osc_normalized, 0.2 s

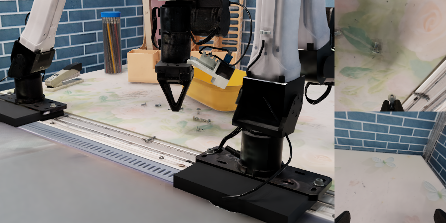R 367 -331 123, 98 -11 -19, -8 -99 15, 94. L 97 -66 61, 0 -1 -100, -87 -50 0, 3. Camera -539 -562 296, 74 60 -30, 63 -78 0

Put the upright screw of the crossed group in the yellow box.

[0.000, 0.000, 0.000, 0.000, 0.000, 0.000, -1.00, 0.078, -0.009, 0.074, -0.004, -0.002, 0.003, 1.00]
